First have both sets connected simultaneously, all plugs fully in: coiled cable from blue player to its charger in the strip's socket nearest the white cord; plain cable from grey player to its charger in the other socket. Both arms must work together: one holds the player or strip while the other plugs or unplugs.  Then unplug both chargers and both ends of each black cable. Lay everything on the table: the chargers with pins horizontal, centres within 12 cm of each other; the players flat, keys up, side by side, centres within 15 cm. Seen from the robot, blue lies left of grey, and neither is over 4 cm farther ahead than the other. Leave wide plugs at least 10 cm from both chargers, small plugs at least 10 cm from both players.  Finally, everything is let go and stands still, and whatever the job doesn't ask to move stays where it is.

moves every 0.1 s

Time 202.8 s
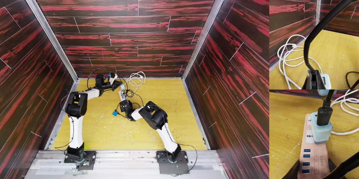C552 R474719386471549583594499533048 L470685414590519538540496408009

R508514496495501496490
R508514496495501496490
R509514496495501496490
R508514496495501496490
R508514496495501496490 L488493498
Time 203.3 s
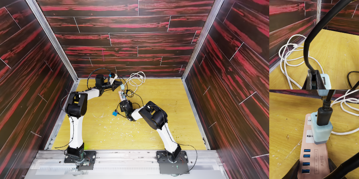C552 R474719386471549583594499533048 L470685415590519539540497409009

R508514496495501496490 L475487496
R508514496495501496490 L465482493
R508514496495501496490 L457474492
R508514496495501496490 L456469488502500501493
R508514496495501496490 L458467484502499503493
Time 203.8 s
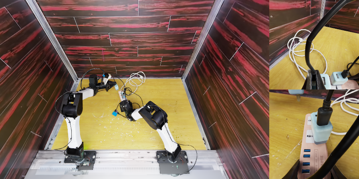C552 R474719386471549583594499533048 L455685414588522542544495410009

R508514496495501496490 L471473484501500503493
R508514496495501496490 L472480483500499504493
R508514496495501496490 L472486484499499505493
R508514496495501496490 L470490483498499505493
R508513496495501496490 L478487487499500503493
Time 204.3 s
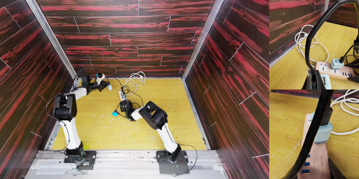C552 R474719386471549583594499533048 L442683411584529546549496413009

R508513496495501496490 L482485488500500502493
R508514496495501496490 L487485488500500502493
R508514496495501496490 L487484488
R509514496495501496490 L486483489501500501493
R509514496495501496490 L487483491
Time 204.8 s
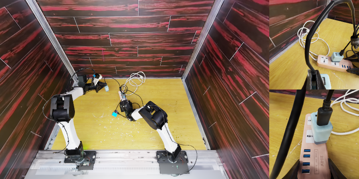C552 R474719386471549583594499533048 L436684409582533547551496414009

R509514496495501496490 L489483491502500501493
R508514496495501496490 L491483491
R508514496495501496490 L492482491502500500493
R508514496495501496490 L492482492
R508514496495501496490 L494482493
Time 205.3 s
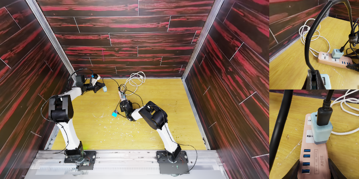C552 R474719386471549583594499533048 L433684408581535547552496415009

R508514496495501496490 L496482494
R508514496495501496490 L498482494
R508514496495501496490 L499482494
R508514496495501496490 L499481494
R508514496495501496490 L499481494
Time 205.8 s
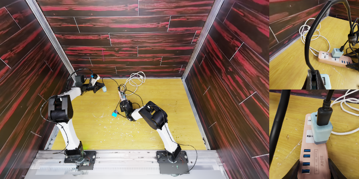C552 R474719386471549583594499533048 L432683407581535548552496415009

R508513496495501496490 L499483495
R508514496495501496490 L500489497
R508514496495501496490 L501497498
R508514496495501496490 L501502499
R508514496495501496490 L501502500
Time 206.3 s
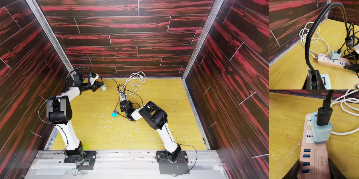C552 R474719386471549583594499533048 L432679406582533548551498414009

R508514496495501496490 L501502501
R508514496495501496490 L500502501
R508513496496501496490 L500502501
R508514496495501496490 L500502501
R509514496495501496490 L500502501
R509514496495501496490 L500502501
R508513496496501496490 L500502501
R508514496495501496490 L500502501
R508512497496501496490 L491507495494496506493
R509510498496501496490 L482512489489492511493
R508508498497501497490 L473516484486489516493
R508506499497501497490 L467511483486487520493
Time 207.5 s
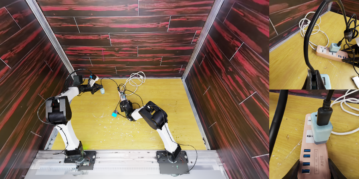C552 R474719386471549583594499533048 L428685402576545547556491418009

R507505499498501498490 L465507482486487521493
R507503500498501498490 L465506481486487522493
R507501501 L465509480485487522493
R507499502499501499490 L464512478484486522493
R507497502 L463512478484486523493
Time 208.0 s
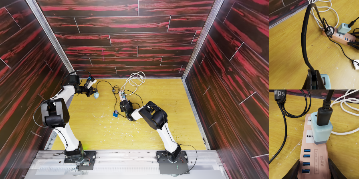C552 R474719386471549583594499533048 L417691395556570545570490429009

R506496503 L462510478484486523493
R506496503 L462509478484486523493
R507496503 L463509478484486523493
R506496503 L463510476483486521493
R506496503 L464510475482486519493
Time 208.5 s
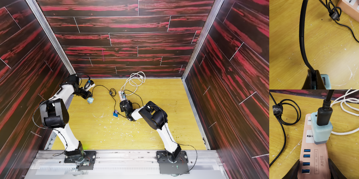C552 R474719386471549583594499533048 L406697387532589534580494441009

R507496503 L466511474480485517493
R507496503 L467515473478484516493
R506496503 L469520471476484515493
R507496503 L470527468474484514493
R507496503 L471529466472484514493
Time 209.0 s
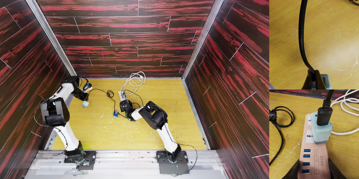C552 R474719386471549583594499533048 L397702380513598516589496455009

R507496503 L471527466472484514493
R506496503 L473524468473484514493
R507496503 L474522468473484514493
R507496503 L476528468478487512493
R506496503 L478534468483490510493
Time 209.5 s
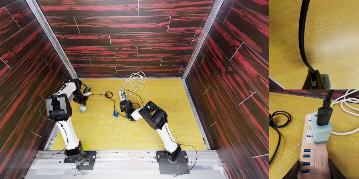C552 R474719386471549583594499533048 L390712372501600492595497470009

R506496503 L481536469487493508493
R506496503 L485532476491496506493
R507496503 L489526486494498505493
R506496503 L491520492496498505493
R506496503 L493518493495499505493
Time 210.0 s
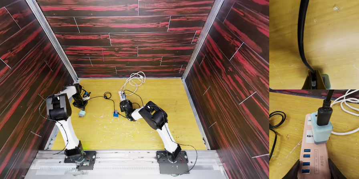C552 R474719386471549583594499533048 L387720368499599487597498474009

R507496503 L494515491495499504493
R506496503 L494513489494499504493
R506496503 L495510488494499504526
R507496503 L495509488494499503526
R506496503 L495509488494499503519
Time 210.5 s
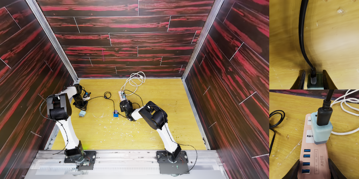C552 R474719386471549583594499533048 L387722368498599488597498474033

R507496503 L495508488493499503500
R507496503 L496507489494499503500
R506496503 L497505491495499502500
R506496503 L499487493496499501500
R506496503 L501470495
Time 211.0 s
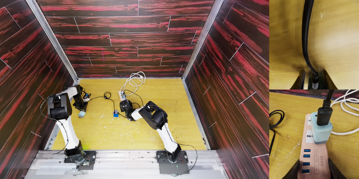C552 R474719386471549583594499533048 L386723365496598483597499475033

R506496503 L502457498
R507496503 L508452506505502499500
R506496503 L515452510511505497500
R507496503 L522456512517508494500
R507496503 L527461517522511492500
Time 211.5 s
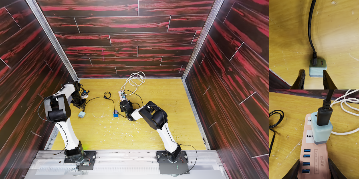C552 R474719386471549582594499533048 L387711366497599488597500474033

R506496503 L531470519522513491500
R507496503 L531477522522513491500
R507496503 L527480524521512492500
R506496503 L521482521517510494500
R507496503 L518481521516509495500
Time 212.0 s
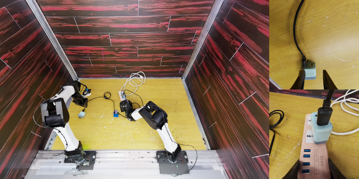C552 R474719386471549582594499533048 L394707369504600503594497465033

R507496503 L517480520516508495500
R507496503 L518481517515508495500
R507496503 L518479517515508496500
R506496503 L518479517515508496500
R506496503 L518479517515508496500
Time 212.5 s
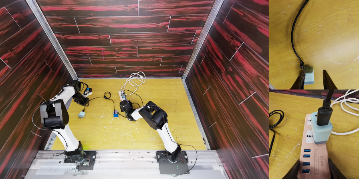C552 R474719386471549582594499533048 L397706371507599510592497461033

R507496503 L516480516514508496500
R507496503 L514481515513507497500
R506496503 L512482514511506497500
R506496503 L511483512510505498500
R507496503 L510483511509505498500
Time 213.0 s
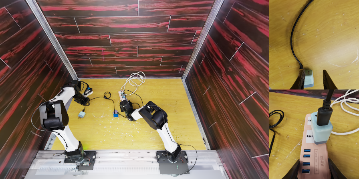C552 R474719386471549582594499533048 L399705372509599514591497459033

R506496503 L510483511509505498500
R506496503 L510483511509505498500
R506496503 L508485509508504498500
R507496503 L505490506505503499500
R507496503 L502496503
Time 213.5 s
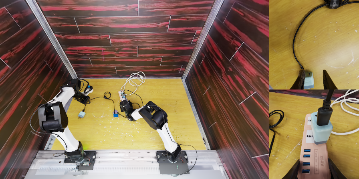C552 R474719386471549582594499533048 L401701374511597521589499455033

R506496503
R507496503
R507496503
R507496503
R506496503 L511500506505503496531
R506496503 L523498510511507492531
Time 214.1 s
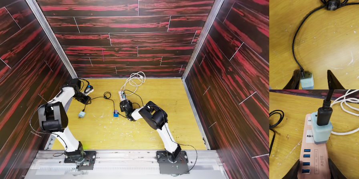C552 R474719386471549582594499533048 L402701375514596523589499454056

R507496503 L533497513516510488516
R507496503 L537493515519511486500
R507496503 L538489520522512485500
R506496503 L538488523523512485500
R507496503 L538488523523512485500
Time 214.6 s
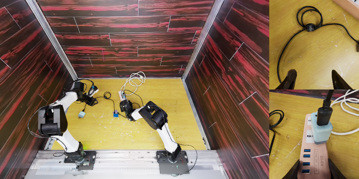C552 R474719386471549582594499533048 L416702378533587538581495441063

R507496503 L539487523524512485500
R507496503 L539487523524512484500
R507496503 L539487523524512483500
R507496503 L539487523523512482500
R506496503 L539490522521511480500
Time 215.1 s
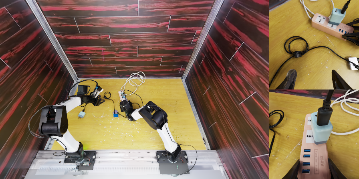C552 R474719386471549582594499533048 L430700384554567550570497428063

R506496503 L539496520518511478500
R507496503 L539503518516512477500
R507496503 L539504516515512477500
R506496503 L539501516516512477500
R507496503 L539497515518512477500
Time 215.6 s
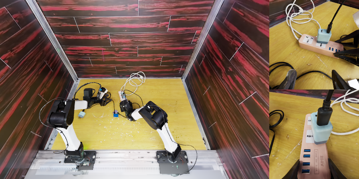C552 R474719386471549582594499533048 L445705390576542550557494418063

R507496503 L539496514518512477500
R506496503 L536495512518512477500
R507496503 L534494511518512477500
R507499502 L532494514515508483500
R508501501 L530492517513505489500
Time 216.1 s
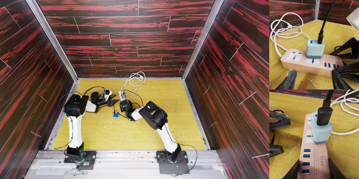C552 R474719386471549582594499533048 L460711393589516543544493411063

R508503500498501498490 L526491515510502493500
R508504500498501498490 L521496514507500495500
R509505500498501498490 L512504512503498497500
R509508499497501497490 L508509511500497498500
R510511498496501496490 L507508511500496499500
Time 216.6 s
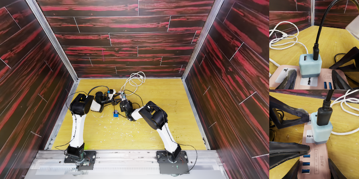C552 R474719386471549582594499533048 L468709396591509539540498408063

R510513497496501496490 L507507511500496499500
R511514497496501496490 L505506510500496499500
R511514497496501496490 L504507510499497499500
R510514497496501496490 L504508510499496499500
R511513497496501496490 L505508510499497499500
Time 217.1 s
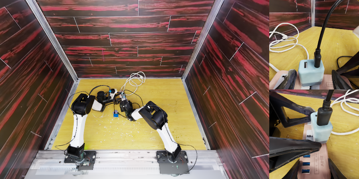C552 R474719386471549582594499533048 L471709398591508540540499408063

R511513497496501496490 L506509509498497499500
R511514497496501496490 L503509508498497499500
R511514497496501496490 L500509507498496499500
R511513497496501496490 L498510506497497499500
R511514497496501496490 L498509505498497499500
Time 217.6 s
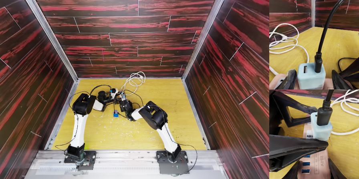C552 R474719386471549582594499533048 L473709399591508540540499409063

R511514497496501496490 L498509505498497500460
R511513497496501496490 L498509505498497500460
R511514497496501496490 L499507504498498500460
R511514497496501496490 L500507502498499500460
R510513497496501496490 L499507502498499500460
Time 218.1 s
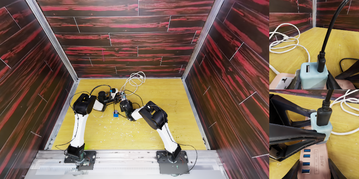C552 R474719386471549583594499533049 L472709400591507542542499409042

R510514496495501496490 L499507502498499500460
R510514496495501496490 L499507501
R510514496496501496490 L499507501
R510513496496501496490 L499507501498499501490
R510513496496501496490 L499507501498499502490
R510514496495501496490 L499507501498499502490
R510514496495501496490 L499507501498499501490
R509514496496501496490 L499507501498499501490
R510514496496501496490 L499507501
R510513496496501496490 L499506501498498501490
R509514496496501496490 L499507501498498501490
R509513496496501496490 L499506501498498501490
R510514496496501496490 L499506501498498501490
R510514496496501496490 L499507501498498501490
R509513496496501496490 L499501502499499501490
R510514496496501496490 L500496503
R509513496496501496490 L500491503501499501490
R509513496496501496490 L501485504502499500490
R509513496496501496490 L501480505503499500490
